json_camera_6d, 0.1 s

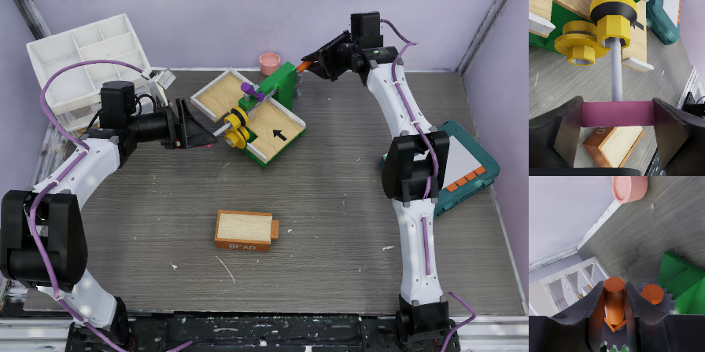R 113 -284 1088, -46 -29 84, 43 76 49, 18. L -130 -86 952, 84 -19 51, 53 7 -84, 64. Camera 980, 0 -49 -87
{"right": {"position": [0.113, -0.284, 1.088], "rotation": [0.779, -0.586, 0.222, 0.431, 0.758, 0.490], "gripper": 0.018}, "left": {"position": [-0.130, -0.086, 0.952], "rotation": [-0.124, -0.979, -0.162, 0.534, 0.072, -0.843], "gripper": 0.064}}

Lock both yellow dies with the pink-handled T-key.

{"right": {"position": [0.113, -0.284, 1.088], "rotation": [0.779, -0.586, 0.222, 0.431, 0.758, 0.490], "gripper": 0.003}, "left": {"position": [-0.124, -0.091, 0.955], "rotation": [-0.121, -0.980, -0.158, 0.531, 0.071, -0.844], "gripper": 0.051}}
